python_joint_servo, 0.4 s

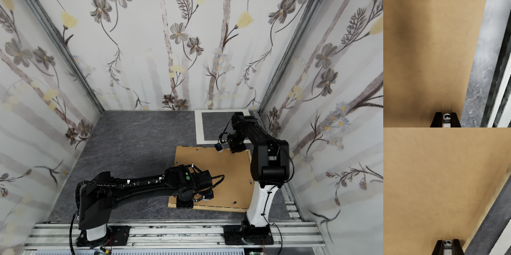R joints 0 116 90 -64 0 -104, 384 -300 57, -1 1 -100, 97 24 -1, 8. L joints -70 112 86 -65 2 19, 124 -37 64, -2 1 -100, -100 -1 2, 8. Camera -60 -60 803, 64 -1 -77, -1 -100 1
right.servo_j([-0.003, 2.030, 1.576, -1.120, -0.008, -1.816])
right.gripper.move(0.008)
left.servo_j([-1.216, 1.952, 1.500, -1.137, 0.037, 0.328])
left.gripper.move(0.008)

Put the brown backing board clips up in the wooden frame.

right.servo_j([0.001, 2.081, 1.560, -1.099, -0.027, -1.831])
right.gripper.move(0.000)
left.servo_j([-1.213, 1.978, 1.502, -1.148, 0.057, 0.332])
left.gripper.move(0.000)
